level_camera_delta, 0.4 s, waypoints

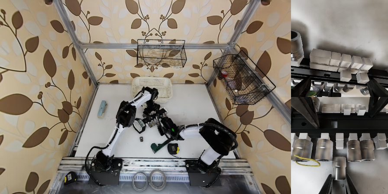R 102 874 405, -38 74 55, 84 2 54, 19. L 54 857 498, 21 95 -23, 68 3 73, 89. Camera 890, -1 78 62, 100 1 0

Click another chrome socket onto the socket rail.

R492499512501500500487 L504517495498502500501
